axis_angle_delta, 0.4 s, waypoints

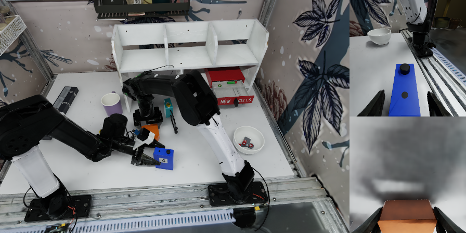R 310 4 23, -6 -2 -100, 12 -99 1, 70. L 133 -39 84, -25 -93 -27, -97 26 2, 58. Camera -227 -69 712, 65 -5 -76, -8 -100 -1

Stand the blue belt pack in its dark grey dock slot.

right gripper: 2.9
left position: 0.2 0.1 -0.1; rotation: 0.26 -0.07 0.96 1.1; gripper: 1.8
